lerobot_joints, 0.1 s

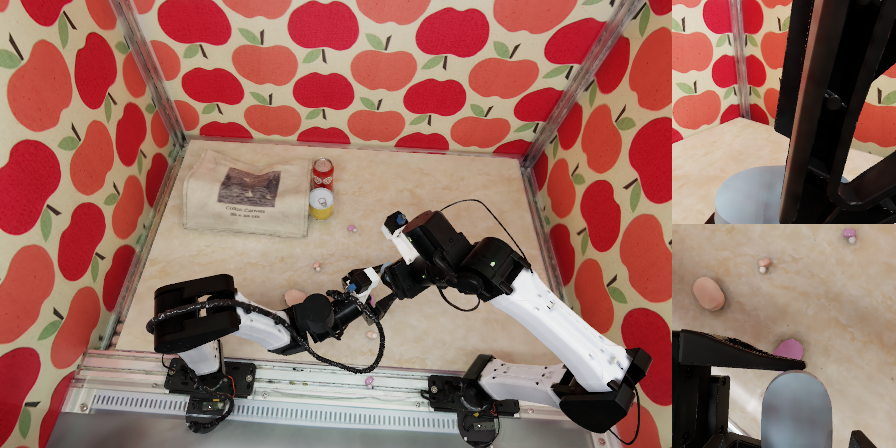R joints 51 67 79 -71 1 14, 172 -95 256, 34 39 -86, 62 -78 -10, 60. L joints -73 93 28 71 -19 2, 176 -85 206, 59 -80 10, -81 -59 0, 58. Camera -182 24 974, 54 1 -84, 6 -100 2
{"right_j1.pos": 51.1, "right_j2.pos": 67.4, "right_j3.pos": 79.0, "right_j4.pos": -71.1, "right_j5.pos": 0.9, "right_j6.pos": 13.9, "right_grip.pos": 65, "left_j1.pos": -72.7, "left_j2.pos": 92.8, "left_j3.pos": 28.4, "left_j4.pos": 70.6, "left_j5.pos": -19.0, "left_j6.pos": 1.9, "left_grip.pos": 63}

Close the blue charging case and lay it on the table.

{"right_j1.pos": 51.5, "right_j2.pos": 70.0, "right_j3.pos": 77.4, "right_j4.pos": -71.0, "right_j5.pos": 2.5, "right_j6.pos": 14.1, "right_grip.pos": 64, "left_j1.pos": -72.7, "left_j2.pos": 92.8, "left_j3.pos": 28.4, "left_j4.pos": 70.6, "left_j5.pos": -19.0, "left_j6.pos": 1.9, "left_grip.pos": 48}
